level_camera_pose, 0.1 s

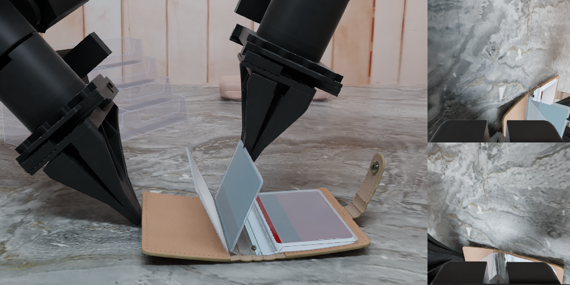R 25 144 423, -40 92 -2, 92 40 1, 0. L -62 174 397, 65 76 0, 76 -65 5, 0. Camera 187, 0 29 96, 100 0 0
R506536356460592498592540501000 L484544349565576500576435505000

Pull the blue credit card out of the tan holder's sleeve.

R500540356471596499596529501000 L481538349572570500570428502013
